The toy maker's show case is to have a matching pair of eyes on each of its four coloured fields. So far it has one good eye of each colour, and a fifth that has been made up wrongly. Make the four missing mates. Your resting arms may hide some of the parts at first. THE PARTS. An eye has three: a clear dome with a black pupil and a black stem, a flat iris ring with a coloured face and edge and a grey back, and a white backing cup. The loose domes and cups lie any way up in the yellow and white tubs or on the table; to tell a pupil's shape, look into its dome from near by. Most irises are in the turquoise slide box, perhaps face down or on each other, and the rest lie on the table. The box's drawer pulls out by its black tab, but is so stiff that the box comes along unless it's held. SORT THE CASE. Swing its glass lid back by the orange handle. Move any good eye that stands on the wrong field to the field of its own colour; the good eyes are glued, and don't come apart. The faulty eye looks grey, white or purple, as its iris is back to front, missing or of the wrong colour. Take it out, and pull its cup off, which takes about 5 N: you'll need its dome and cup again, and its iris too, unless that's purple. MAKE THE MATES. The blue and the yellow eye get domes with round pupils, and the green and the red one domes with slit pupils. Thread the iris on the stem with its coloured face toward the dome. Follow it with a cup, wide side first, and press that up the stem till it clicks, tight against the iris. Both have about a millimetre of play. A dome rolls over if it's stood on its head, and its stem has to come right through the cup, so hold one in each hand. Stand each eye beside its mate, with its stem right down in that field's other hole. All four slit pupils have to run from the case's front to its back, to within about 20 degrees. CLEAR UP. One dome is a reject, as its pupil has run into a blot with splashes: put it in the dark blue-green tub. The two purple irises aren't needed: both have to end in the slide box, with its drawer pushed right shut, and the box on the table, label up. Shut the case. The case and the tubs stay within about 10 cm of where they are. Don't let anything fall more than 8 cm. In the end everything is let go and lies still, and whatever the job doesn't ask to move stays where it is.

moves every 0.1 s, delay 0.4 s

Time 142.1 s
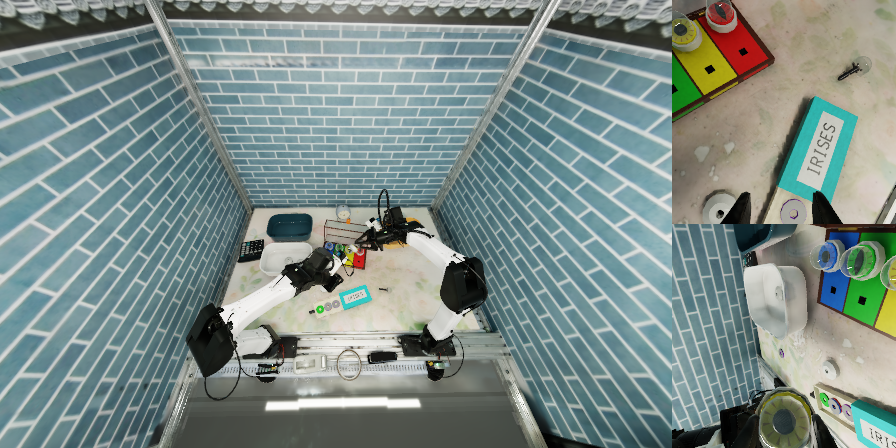C551 R521678364416553503553584496030 L502691330555578530565483426036

R498518509519495480490 L475541475494505531500
R498518510519495480490 L475537478495505531500
R499517512520496480490 L476533481495505531500
R499518512520496480490 L478528485496505530500
R500519512520496479490 L478525488496505530500
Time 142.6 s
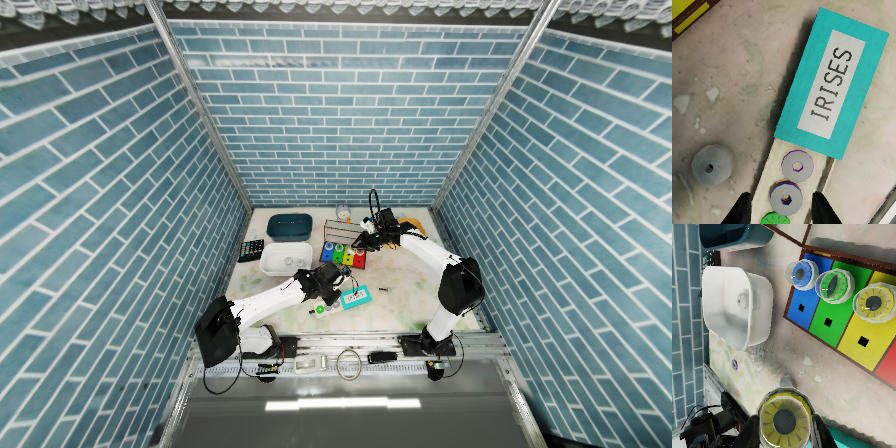C551 R519683364428568511569571515030 L498702321535591523561496421036

R501521511520496479490 L480517492497503523500
R502521511520496479490 L481509495498501517500
R503520511520496479490 L483503497499499511500
R504518512520497479490 L485502497499499509500
R504516513521497479490 L487502497498499508500
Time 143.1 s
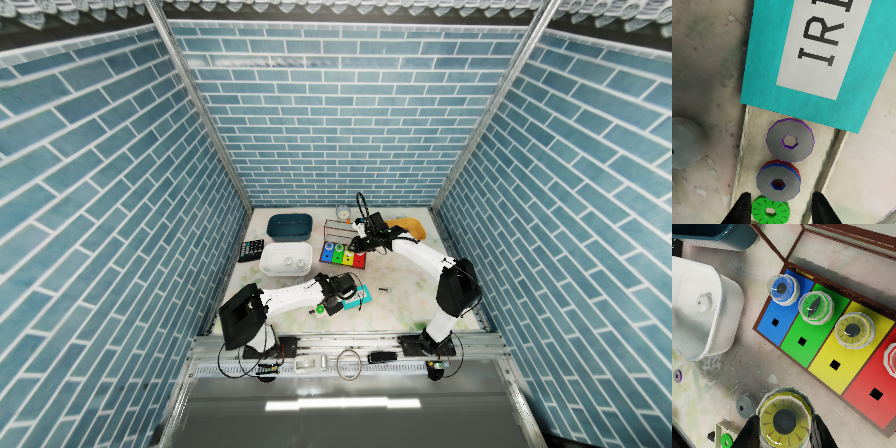C551 R515689365445579525582545536030 L495715313504599515551511415036

R505515512521497479490 L487502497498499508500
R505519512515498485490 L489503497498499507500
R506522511510499490490 L492503497499500506500
R506523511506501494490 L494502498499500504500
R504517509503501496490 L498500499
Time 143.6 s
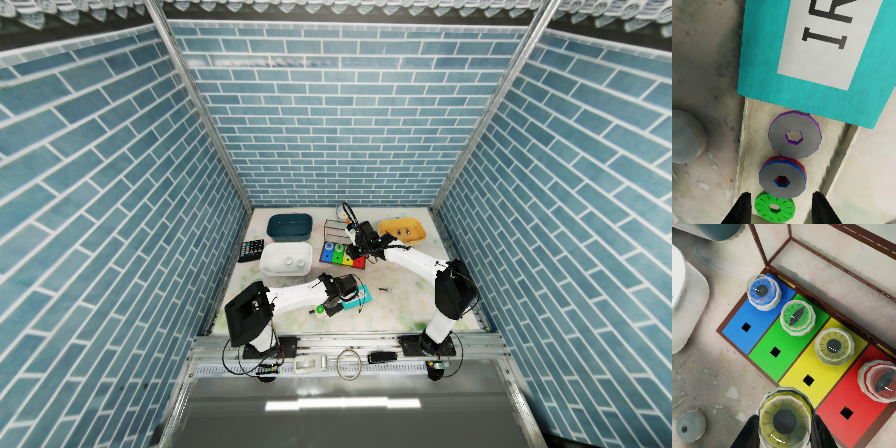C551 R514695366461582541586516549030 L493716313498599515550514415036

R503514509503501497490
R502512508502501498490
R503513506
R504515505
R504516505
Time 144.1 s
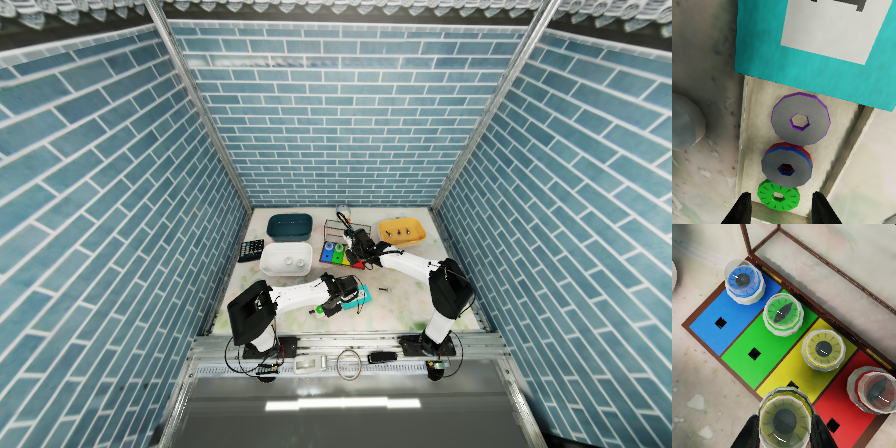C551 R514702367468582548585503552030 L490716312492599514549516415036

R503515505
R503515505
R504512504
R504509504
R504506504
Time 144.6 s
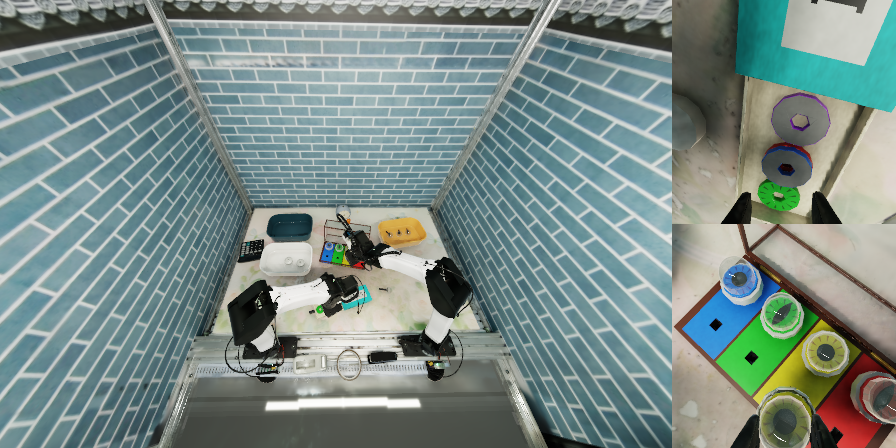C551 R514705367467581549585503552030 L490716312492599514549516415036

R504505505
R504506504
R504506504
R503505503
R502503502
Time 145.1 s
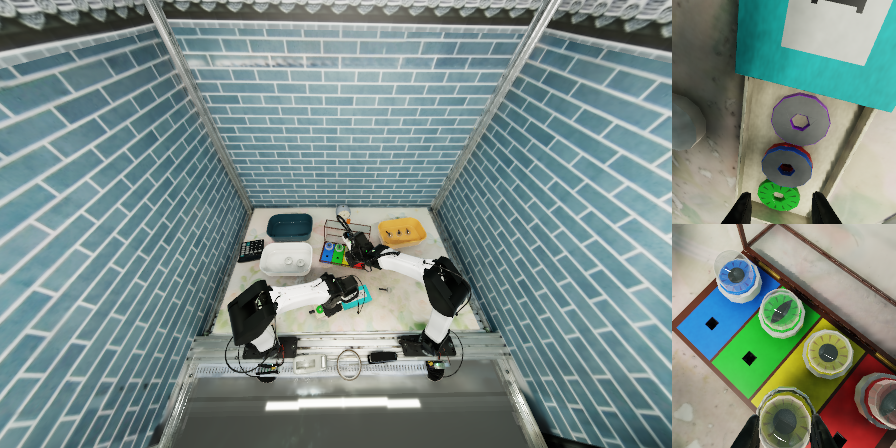C551 R514707367467581549585503552030 L490716312492599514549516415036

R501500502
R501499502
hold
hold
R500500501
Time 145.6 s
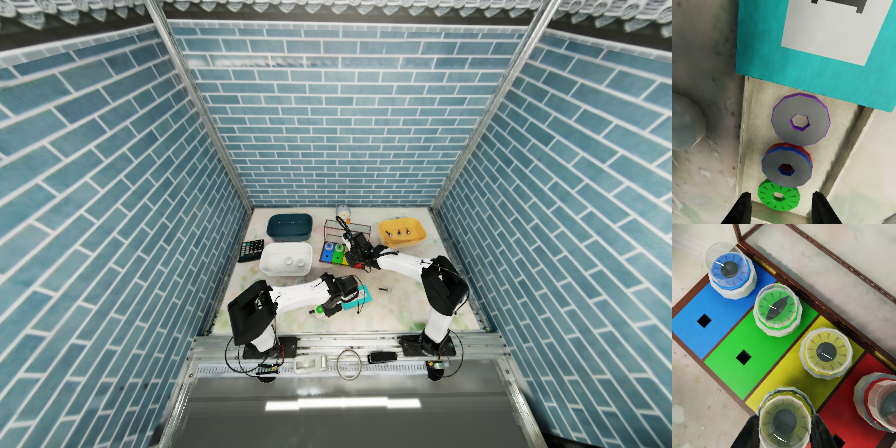C551 R514708368469582549586501552030 L490716312492599514549516415036

R500501501501500501490
R500503501
R500505501
R501508499
R502510498
R501511498
R500511500
R500511499
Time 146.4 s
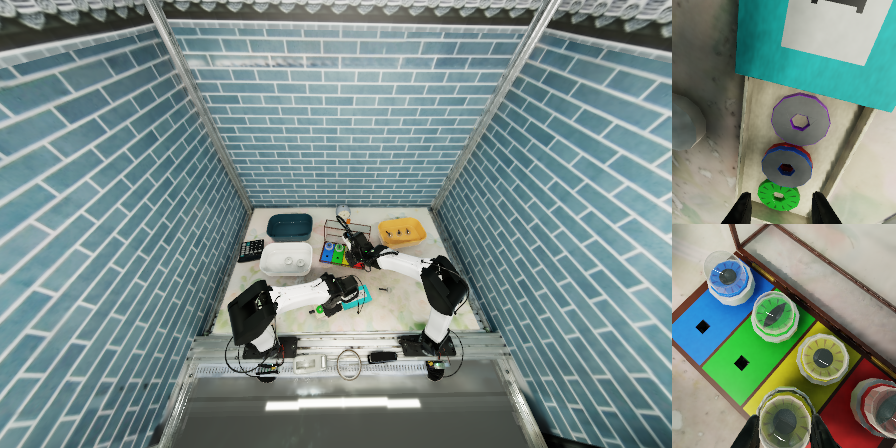C551 R514708369469580550586501552030 L490716312492599514549516415036

R501509498
R502505498
R502504498
R502503498
R502504498
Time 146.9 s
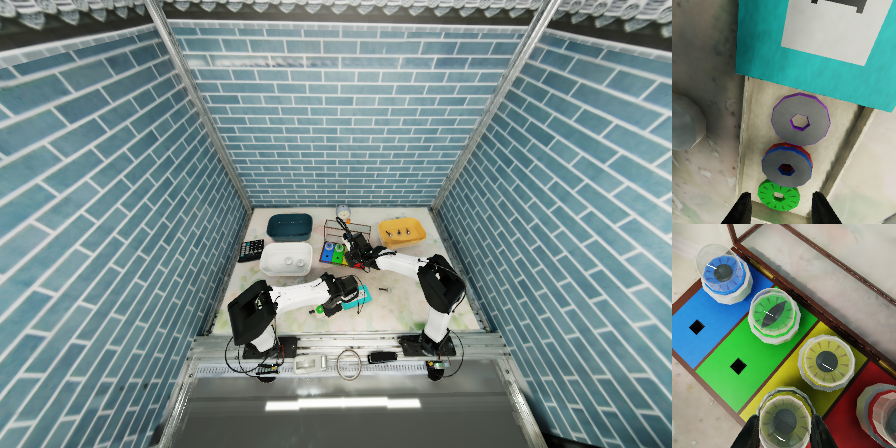C551 R514711369468580550586501552030 L490716312492599514549516415036

R502503498
R501503498
R501502498
R501502498
R501501498
R500500499
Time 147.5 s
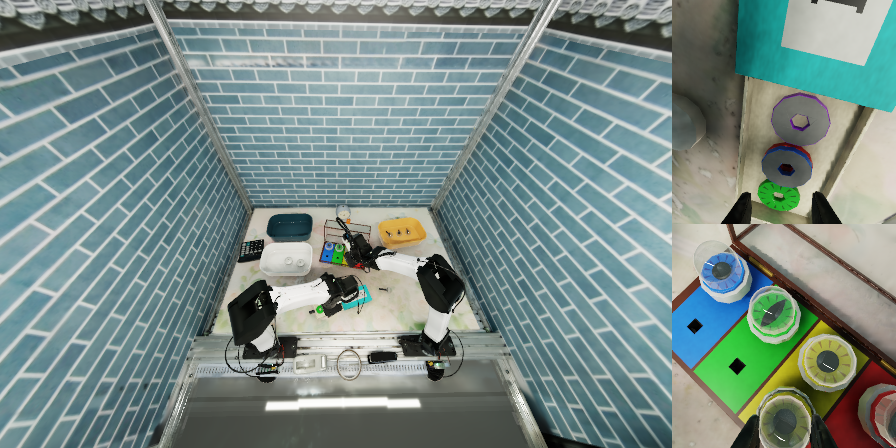C551 R514711369468580550586501552030 L490716312492599514549516415036

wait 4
R500499499499499500515
R500500499499499500515
R500500499499500499511
hold
R499499498
R498498500
R498498501
R497497501
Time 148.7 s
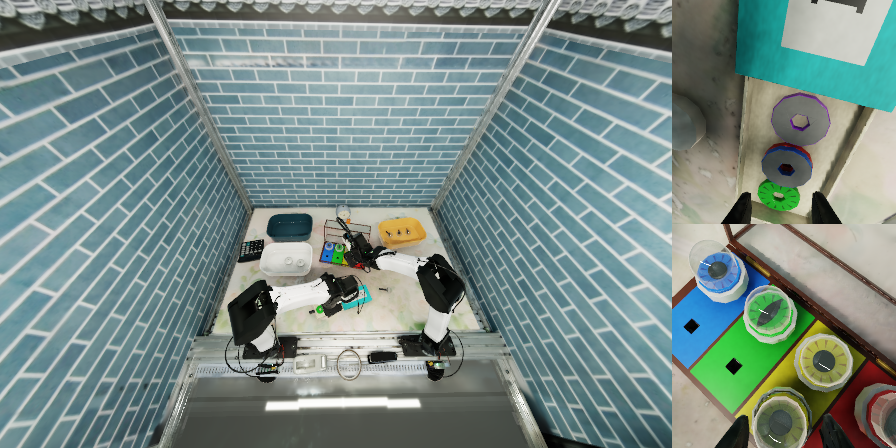C551 R515711370469581550586501551043 L490716312492599514549516415036

R497497502
R498498501
R499495500
R501492497
R501488496
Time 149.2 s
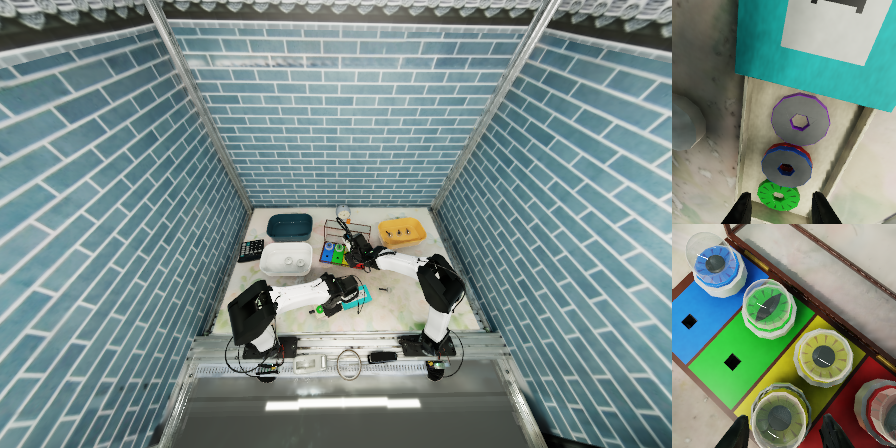C551 R515712369470581550586501551043 L490716312492599514549516415036

R502484496
R503472493
R505461490502500502500
R521448500502501503500
R536443511502502503500
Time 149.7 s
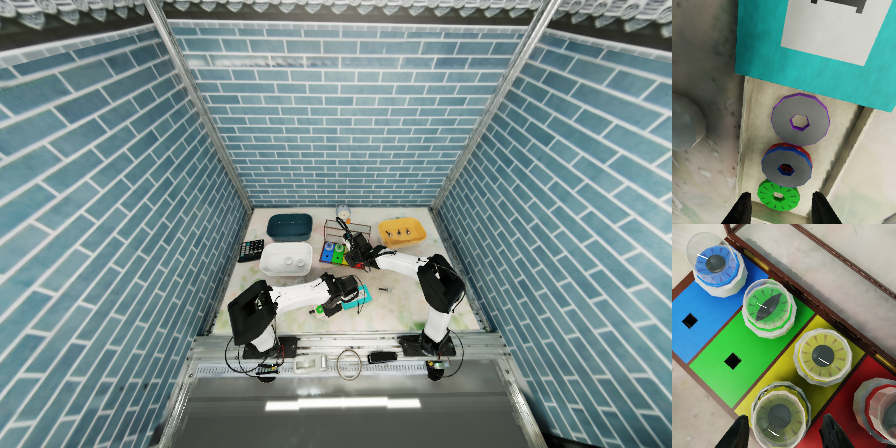C551 R515711369470582549586500551043 L490716312492599514549516415036

R545453518499506501500
R548468518495509499500
R542480511492509498500
R528489502492506498500
R528494504492506499500
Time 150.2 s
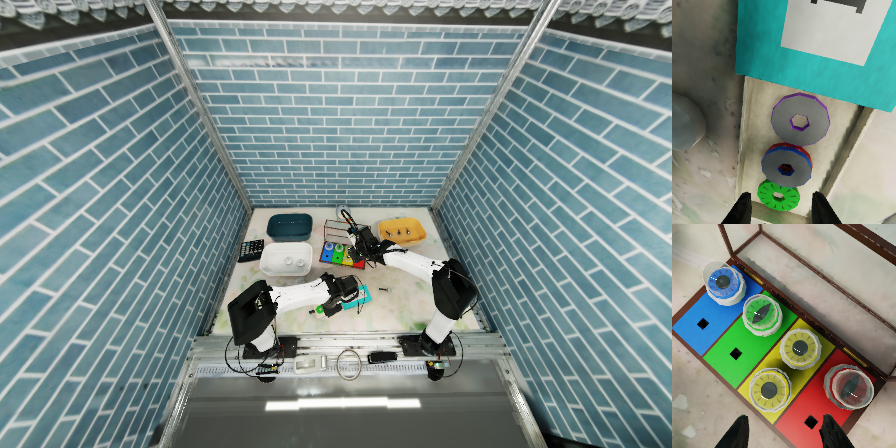C551 R519701369470582549586502551043 L490716312492599514549516415036

R532498507491507499500
R539499514490509499500
R532500510492507499500
R530502509492507499500
R531503509492507499500
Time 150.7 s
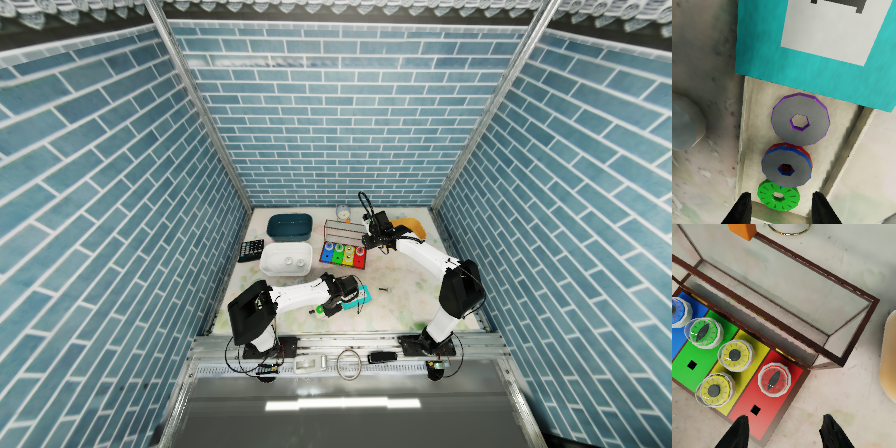C551 R536689378478584549593503538043 L490716312492599514549516415036

R535503514491508499500
R530503511493506499500
R530505510492507499500
R530507509491507499500
R534507514491508499500
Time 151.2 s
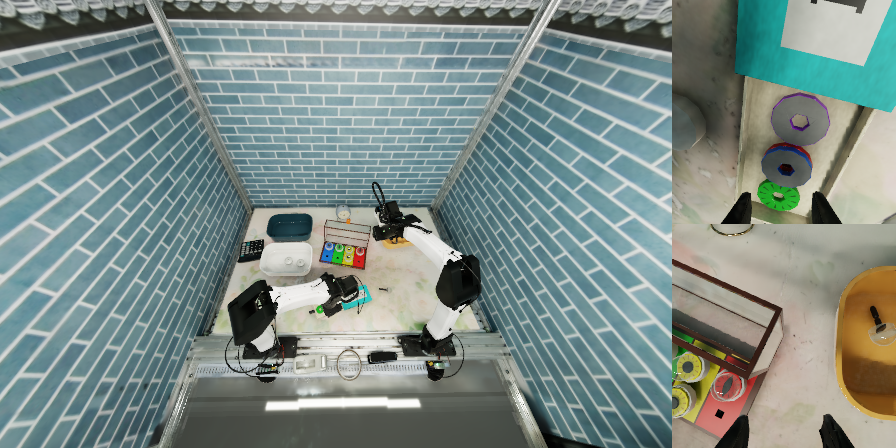C551 R549688386485588545597504525043 L490716312492599514549516415036

R529508509492506500500
R531511508492507499500
R530513508491508499500
R533515514491509499500
R526514510492508500500
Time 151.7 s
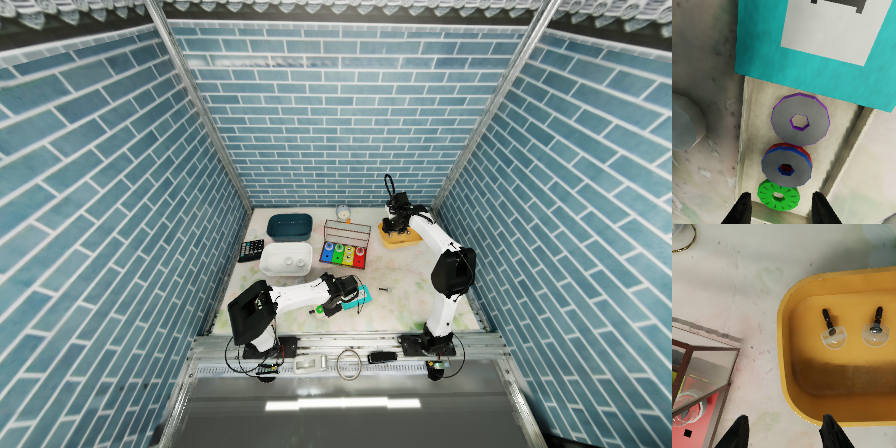C551 R563688394491591540599504512043 L490716312492599514549516415036

R528520507490510499500
R527523506489512499500
R528525510489513499500
R523523504490511499500
R520525498490511499500
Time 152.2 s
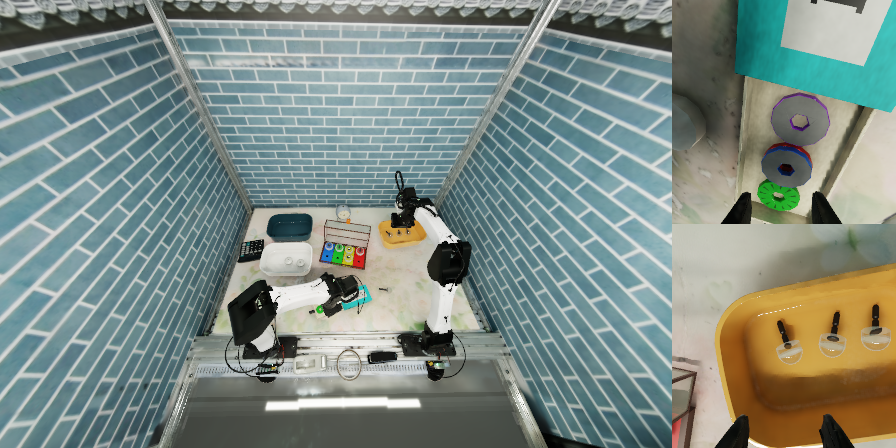C551 R575692402496594534600504501043 L490716312492599514549516415036

R513522494491510499500
R509520497493509499500
R508520498494508499500
R508518497494507499500
R508515497495507499500
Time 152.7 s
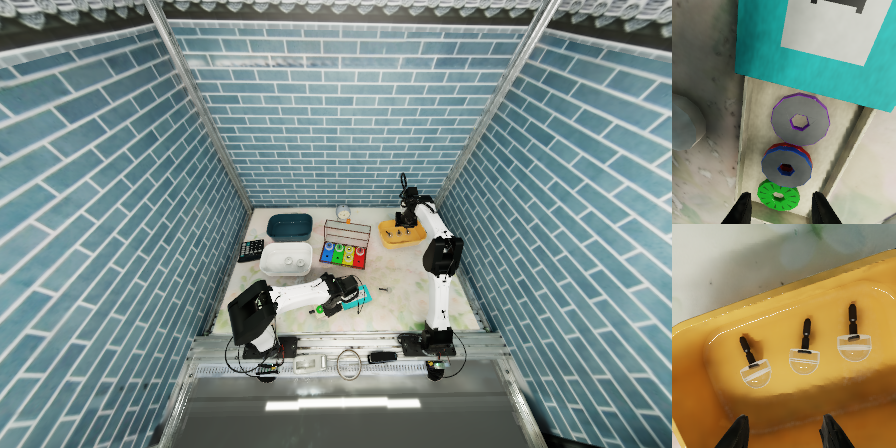C551 R582700407500596527599503489043 L490716312492599514549516415036

R508513497495506499500
R508512497496506499500
R508513497495506499500
R508513496495506498500
R507511496496505498500
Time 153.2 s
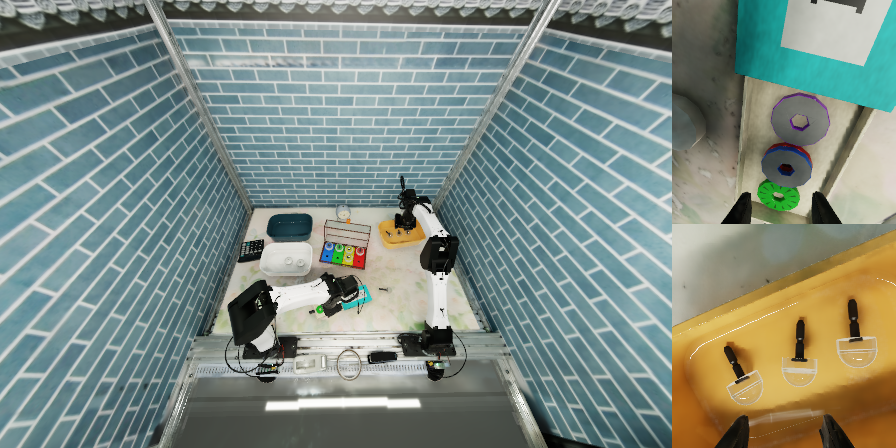C551 R584706408502598521598502482043 L490716312492599514549516415036

R506508494496503499500
R505506494497503499500
R505506494497502499500
R505506494497502499500
R505506494497502499500
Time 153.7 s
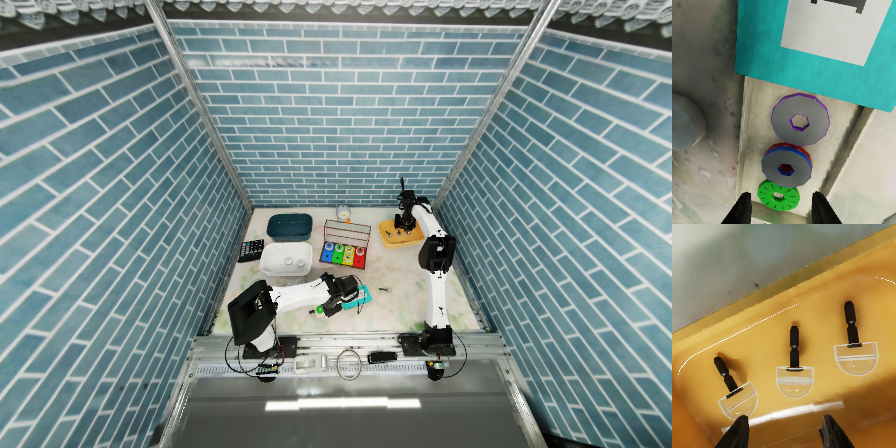C551 R585709409503598520597502478043 L490716312492599514549516415036

R505506494497502499500
R503505495497501499500
R502504496
R500502498
R500502499
R499502500
hold
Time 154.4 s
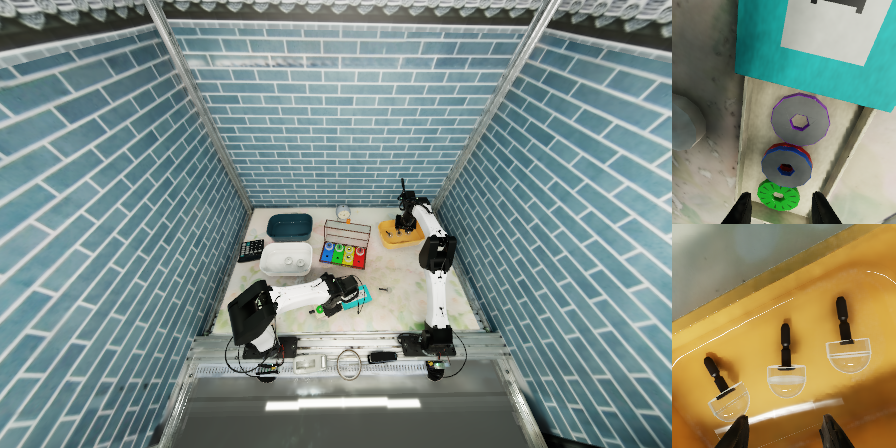C551 R586709408504598518597500476043 L490716312492599514549516415036

hold
hold
R499498501
R499497501
R500497501
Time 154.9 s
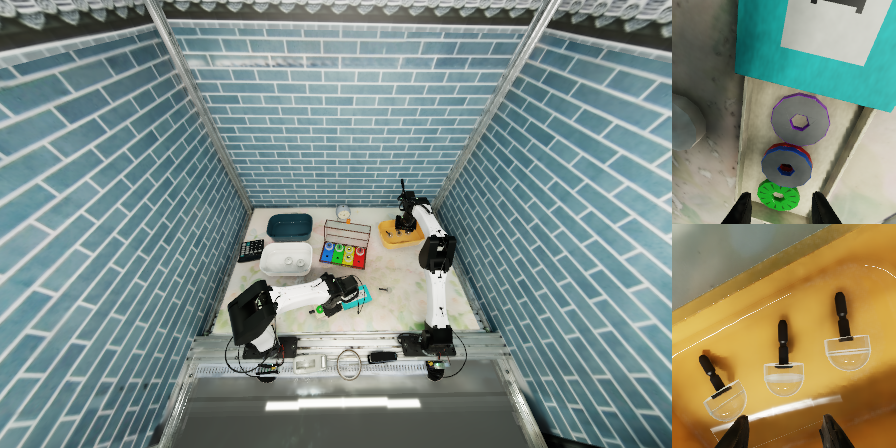C551 R586710407505599516597500476044 L490716312492599514549516415036

R500497501 L499504499
R500497501 L498507498
R499498501 L497509498500501500500
R500498501 L495512497
R500498501 L494513497
R500498501 L495513498
R500498501 L496511499
R500498501 L496508499
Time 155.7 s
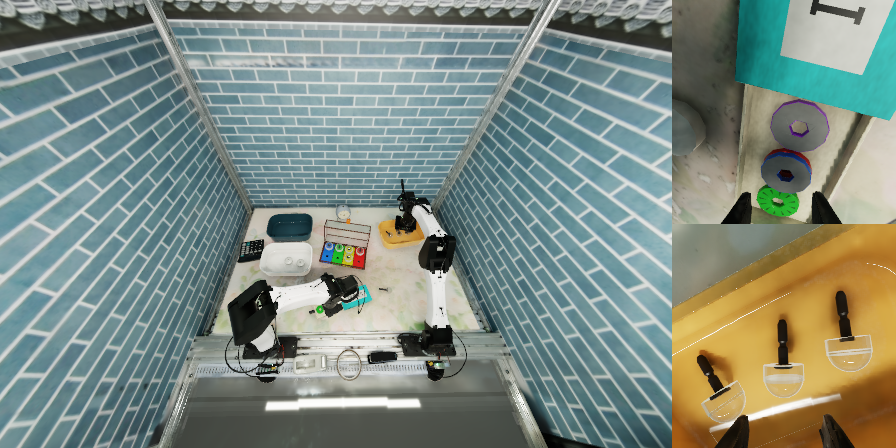C551 R586711407505599516597499476044 L491717312493599515550516415036

R500498501 L495506498
R500498501 L495505497
R500498501 L494505497
R500498501 L494505497
R499498501 L494504497
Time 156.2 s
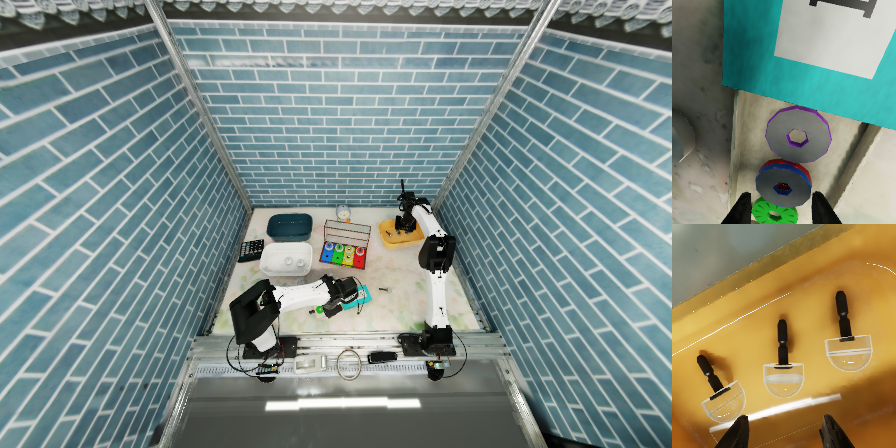C551 R586711407505599516597499476044 L491719312494599515550516415036

R500498501 L497502498
R500498501 L498501499
R500498501
R500498501
hold
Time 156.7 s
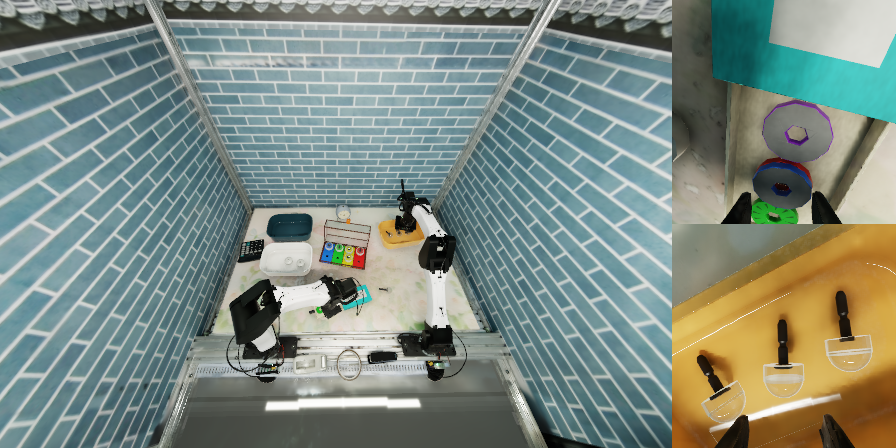C551 R586711407505599516597499476044 L490721312492599514549516414036

R500498501
R500498501
hold
hold
R499498501
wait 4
R501507501 L500500501500500499509
R501513503 L500500501500500499509
R502520503 L500499501500500500505
R501526501 L501499501
R501525499 L501498502
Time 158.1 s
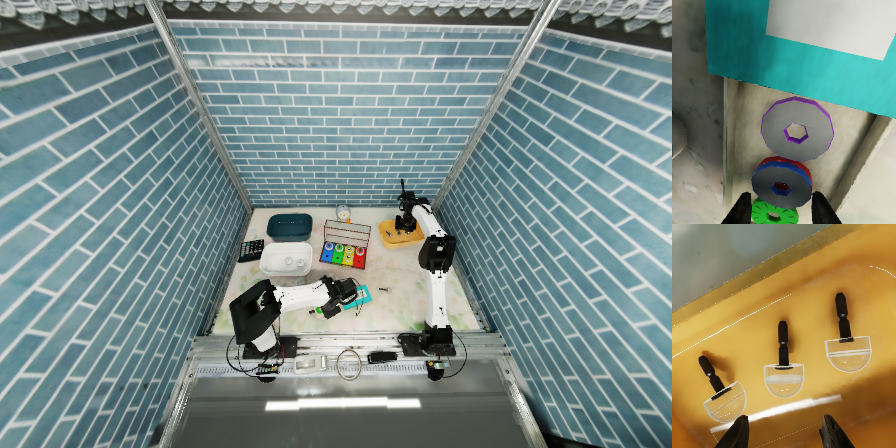C551 R586710407505599516597500476044 L489721312492599514548516414036

R502524499 L501500502
R502524499 L502501502
R502526497496499500500 L502502502
R502526496496499500500 L501503502
R502526496496499500500 L500504501
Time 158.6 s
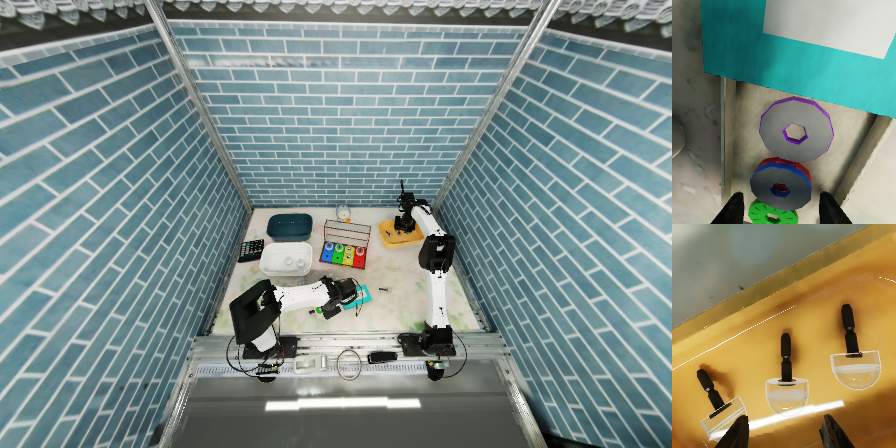C551 R586713409505598519597500476044 L489721311492599514548516414044

R502526494495500500500 L500507501
R502522494495500500500 L499509500
R502521494495500500500 L498509500
R502521494495500500500 L497507499
R502521494495500500500 L497505500
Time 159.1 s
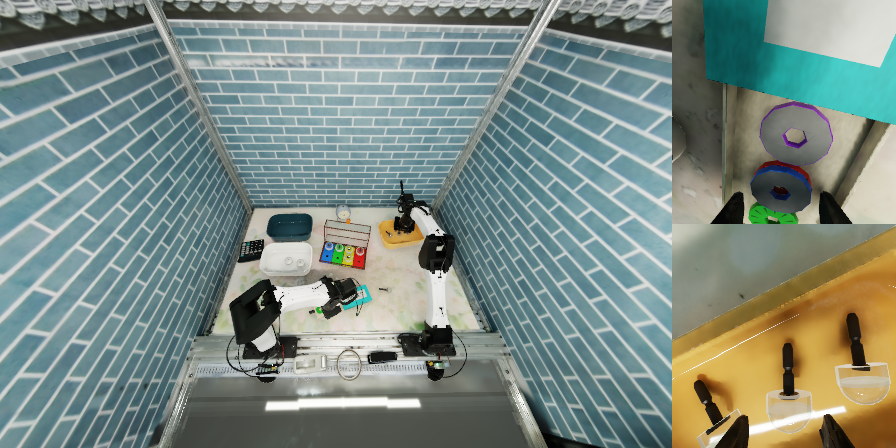C551 R586715410505598521597501476044 L490721312493599514548516414044

R501520494495500500500 L497505500
R501516494496499500500 L497504499
R500508497 L497504499
L497504499
R500496502 L497504499
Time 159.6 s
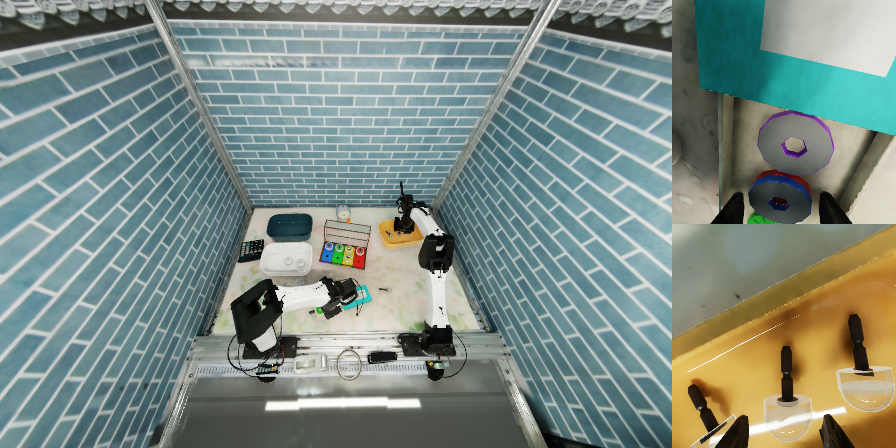C551 R587717410505598519597500475044 L490722312494599515548516414044

R500496502 L497504499
R500496502 L497504499
R500496502 L497504499
R500497502 L497504499
R500496502 L497504499
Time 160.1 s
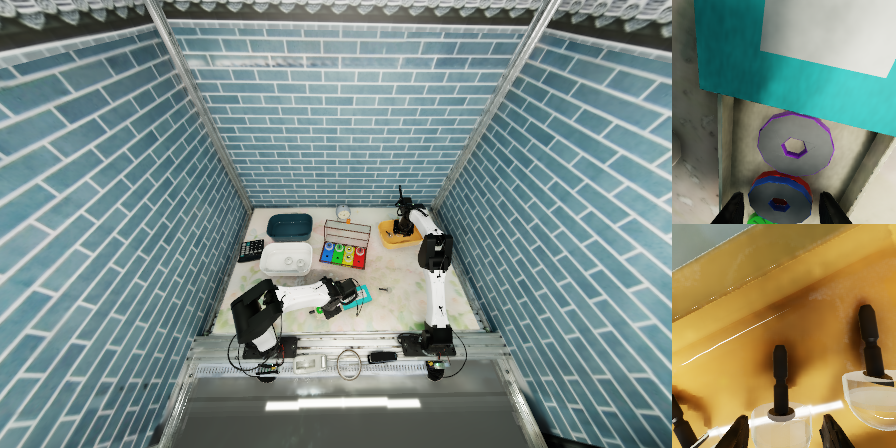C551 R587721408505599516597499476044 L490722312494599515548516414044

R500497502 L497504499
R500497501 L497504499
R500498500 L497504499
L497504499
L497504499
L497504499
L497504499
L497504499
L497504499
R500499500500500500492 L497504499500500501492
R499499500500500500492 L497504499500500501492
R500499500500500500484 L497503500500500501484
R500499500500500500484 L496503502501500502484
R500499500500500500484 L495503502502500502484
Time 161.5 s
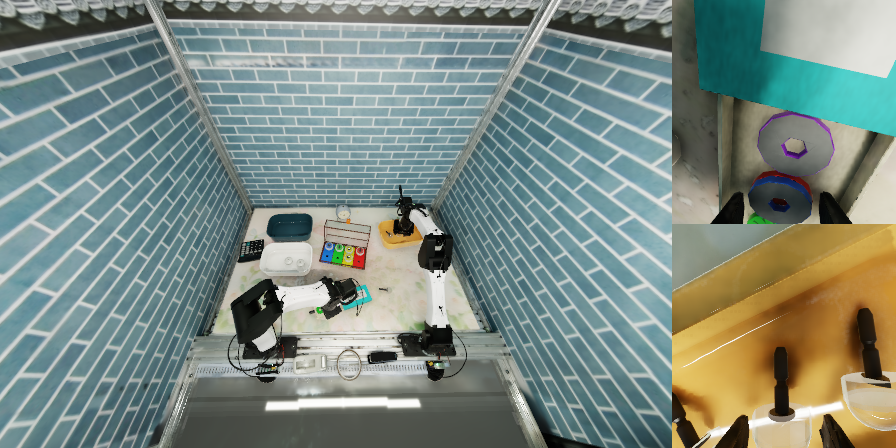C551 R587721409505599517597499476042 L490723312494599514548515414043

R500499500500500500484 L495503502502500502492
R500499500500500500492 L495503502502500502492
R500499500500500500492 L495503502502500502492
R500499500500500500492 L495503502
L495503502
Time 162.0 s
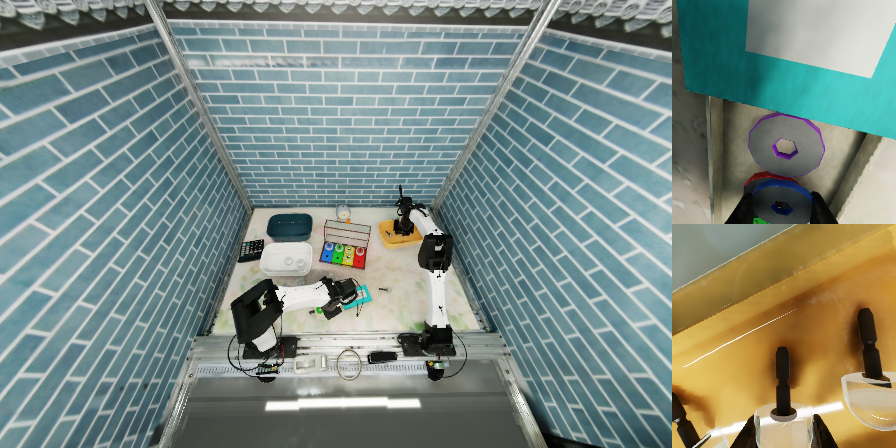C551 R587721409505599517597499476030 L491723311495599513548514414033

L495503502
L495503502
L495503502
L495502502
L495503502
L495503502
R500487501 L495499503
R500474502 L496496503
R500478502 L496493503
R500494498 L497489504
R495505486497494498490 L498486504
R490501482501488496490 L498483504
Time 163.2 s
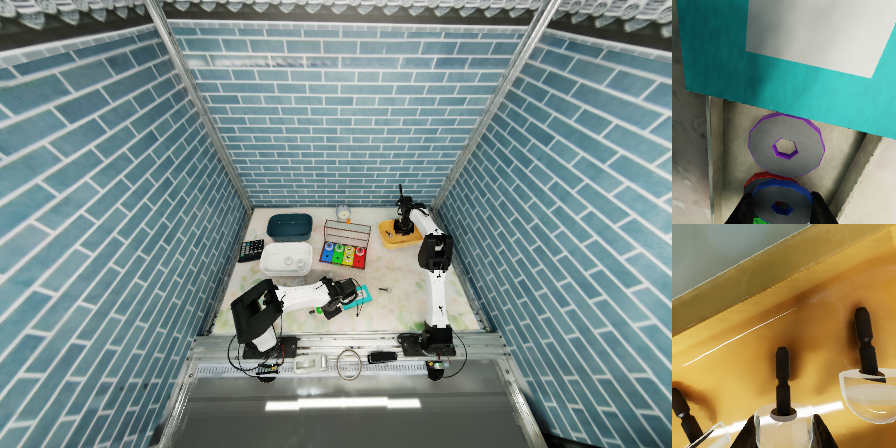C551 R587718410505598518597500476030 L491723311495599513548514414033

R483488479508483495490 L501471504
R477465487518480494490 L503459505
R471451495524478494490 L506463503497499494490
R469452497526478493490 L508472499492498490490
R478469501520484494490 L505484496491498491490
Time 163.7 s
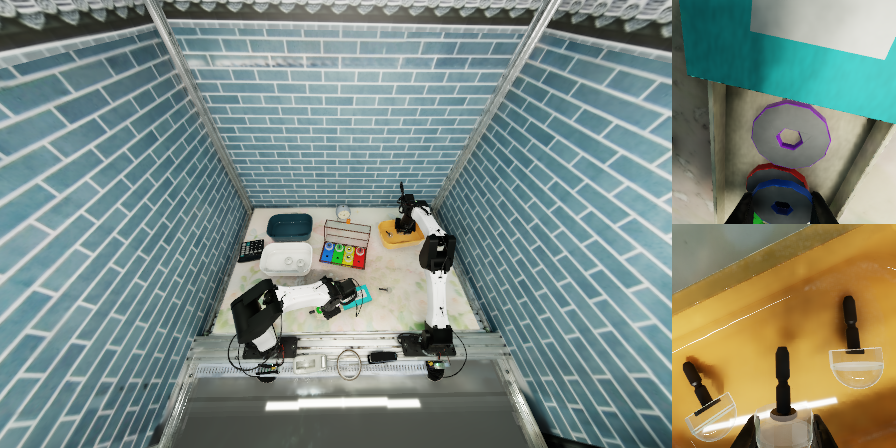C551 R587715407505599516598499479030 L489722311493599512548514414033

R479480495516485494490 L508487494489499489490
R477483492515485494490 L513484496489500486490
R478484487514487495490 L514483498490499485490
R473476486516486495490 L516480501491500483490
R471472487518486496490 L519476503491500481490
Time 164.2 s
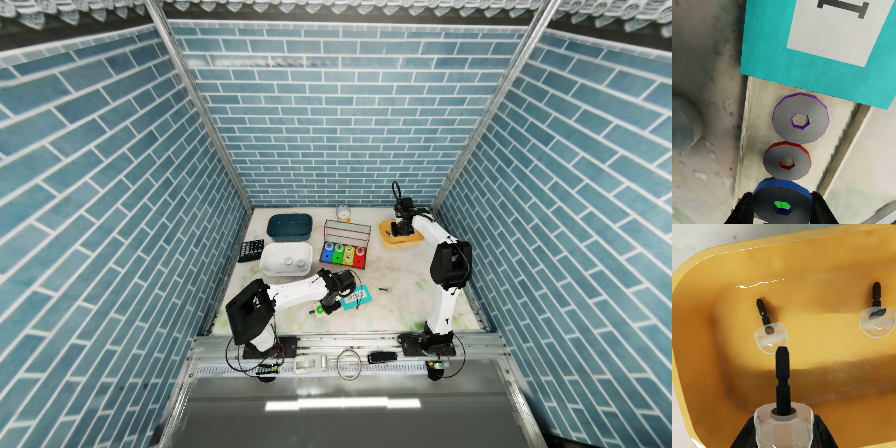C551 R576702397503594535600494506030 L490716312497600506552506415033

R473476486516486496490 L520474505493500481490
R471478484515486496490 L521471508494500479490
R471480483515486495490 L521470509494501479490
R471481482515487495490 L520469511495501479490
R470481480516487496490 L519466513496501478490
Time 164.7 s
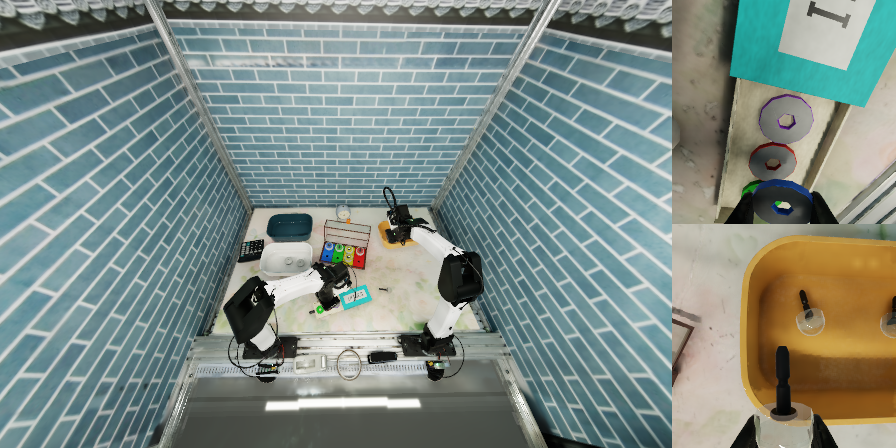C551 R567697387500589546596488523030 L492715312509599491556487418033

R469480481516487496490 L518466513496501478490
R470480481516488497490 L517466513496501478490
R469480481516488497490 L517464514497502477490
R469481480516488497490 L516463514497502477490
R471483481515488497490 L514464514497502478490
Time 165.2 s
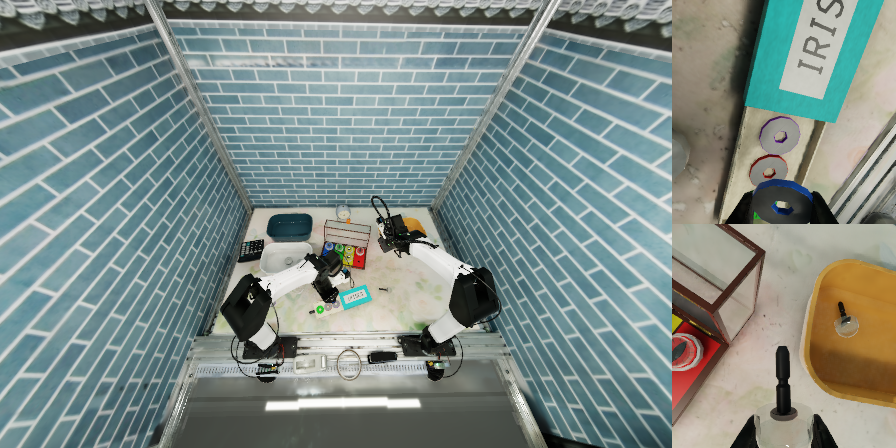C551 R555691377494582557589479540030 L495710317528594483555469422033

R470483481515488497490 L513463515498502478490
R470483480516488497490 L511462516498502477490
R472484482515489497490 L510464515498502478490
R471484481516488497490 L509462516499502477490
R470483482516488498490 L509460517500502476490
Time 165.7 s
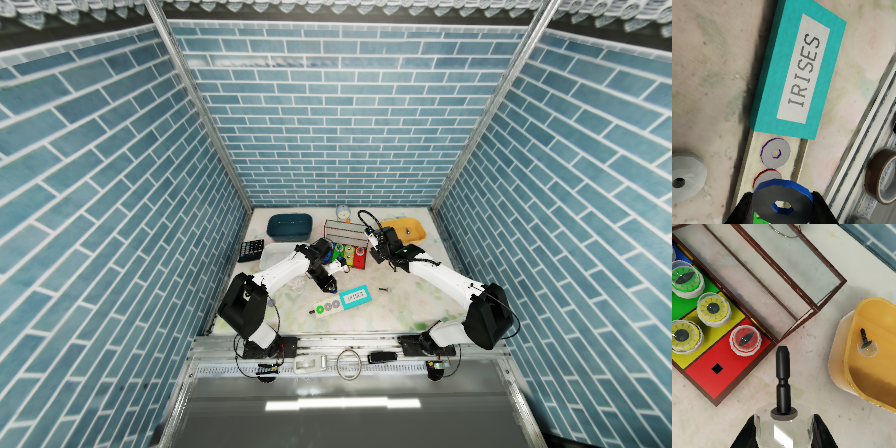C551 R542686365486574565579469553030 L497701324549585480549454426033

R474485484515490498490 L508462514501502478490
R472483484516488498490 L506459516502501476490
R471483484517487498490 L504456518503501475490
R478485488515490499490 L504461514503501478490
R478485490515489500490 L503460514504501478490
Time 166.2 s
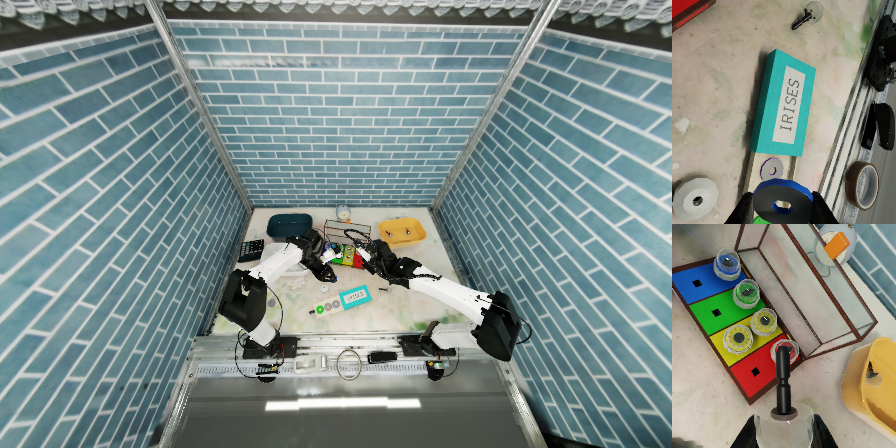C551 R531683356477567570566458562030 L497694331565573480541444428033

R480485492515490500490 L502461512505501478490
R480486492514489500490 L501461514505501478490
R481486493513490501490 L503463513505501481490
R486487497512492502490 L507466511505502484490
R489488498510494502490 L508468508505502487490
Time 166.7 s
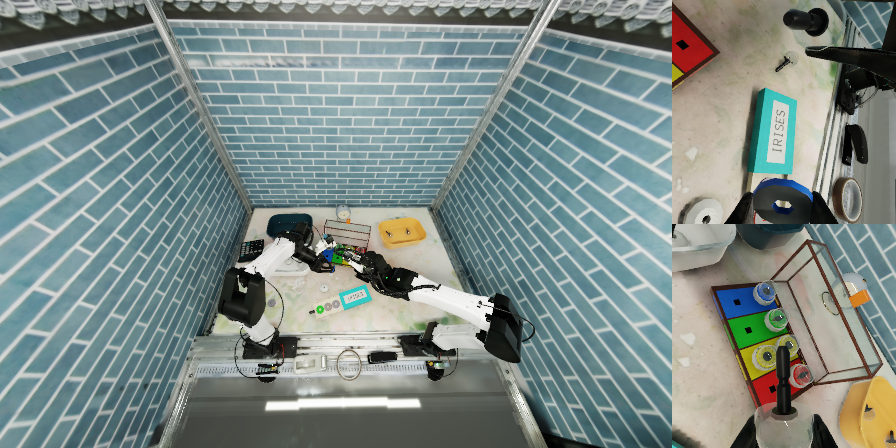C551 R521680347467559573551446567030 L496686338580558483531437429033

R490489498509495503490 L507470507505502489490
R491489498508495503490 L506472508505501490490
R491490498508495504490 L506474508504501490490
R492490498507495504490 L506475508504501491490
R490490497507495504490 L506475508504501491490
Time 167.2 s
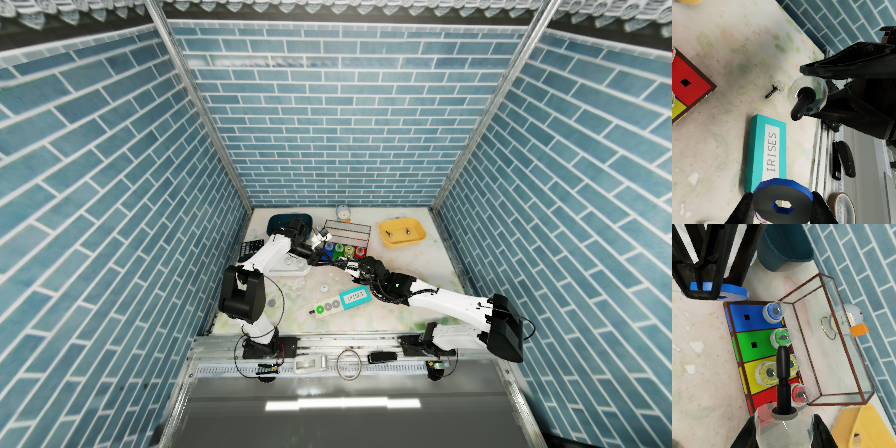C551 R515678344459553574539437567030 L495678343588545486522434428033

R491491497506496504490 L505476506504501492490
R493492498505497505490 L504478504503501493490
R495493499503498505490 L504480503503501493490
R496494499503499505490 L504481502503501494490
R496493499503499505490 L504482502503501494490
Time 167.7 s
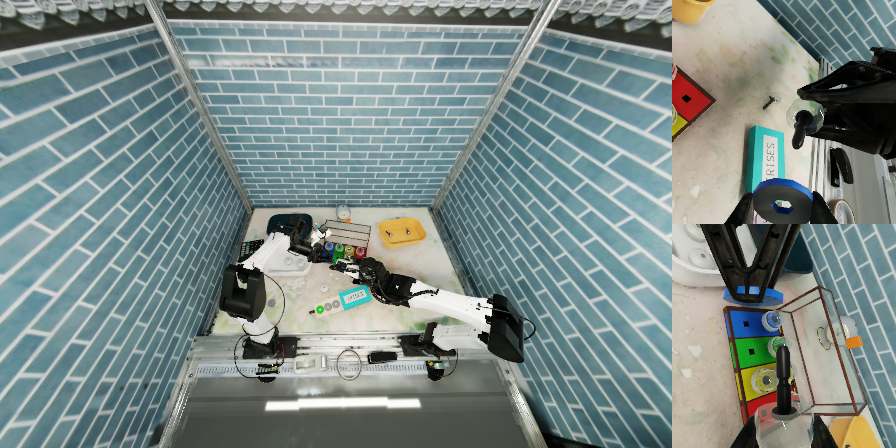C551 R513677344456550575534432565030 L496675346590541487519435427033

R496493499503500505490 L504483502503501494490
R496493499502500505490 L504484501502501495490
R496494500502500504490 L502488500502500497490
R498496500501500503490 L501493500
L500496499
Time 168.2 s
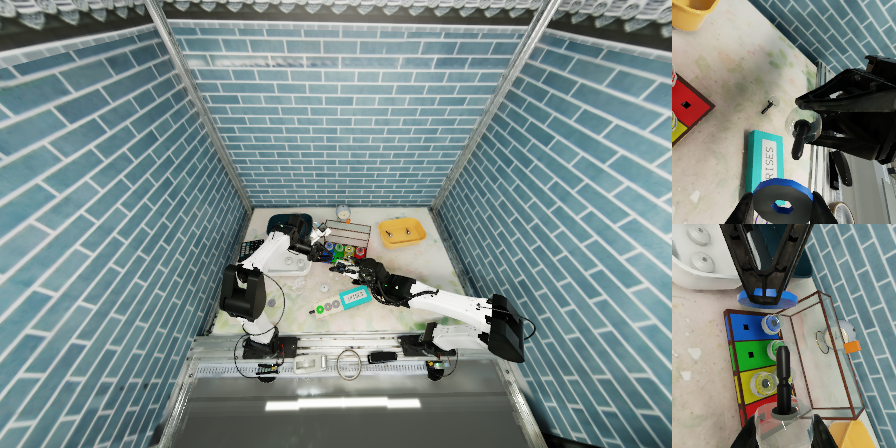C551 R513677344455548575534431564030 L496674346591539487518435426033

L500497498
L500497498
L500498498
L500499498
hold
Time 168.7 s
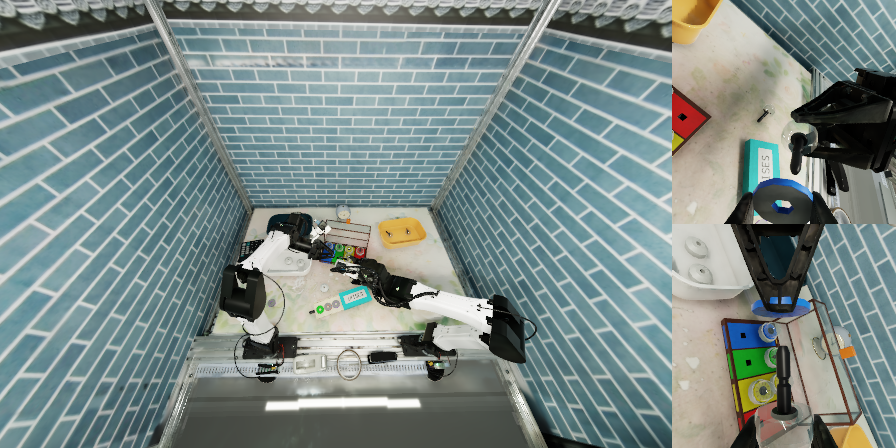C551 R512675343453545576536431563030 L497671347592536487515435426033

L500502499
L500503499
L500503499
L500503499
L500503499
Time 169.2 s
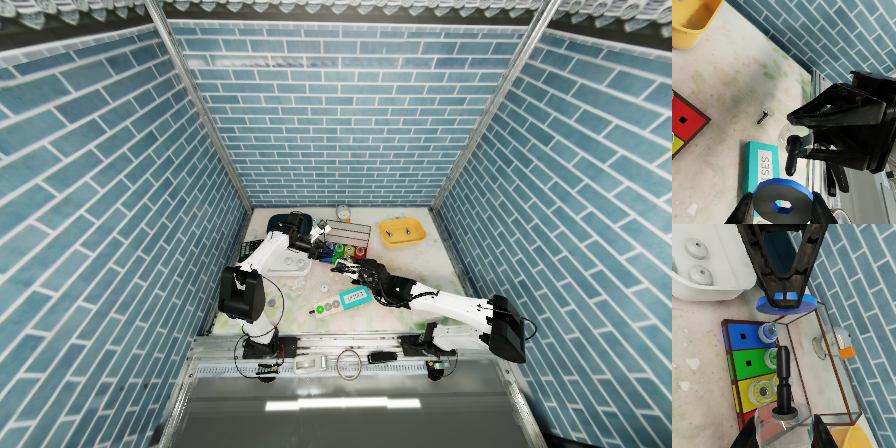C551 R512675343453545576536432563030 L497670347593536488515436425033

L499502500
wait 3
L504502499
L506503498
L508503498
L509502498
L510501498501501501490
L509501499
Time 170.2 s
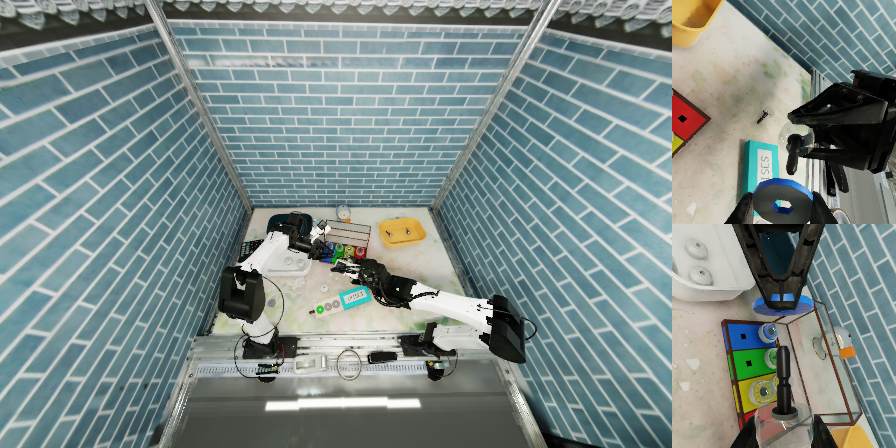C551 R512675343453545576537432563030 L497670347593536488515435425033

L507501500
L505502501
L502502501
L501501501
hold
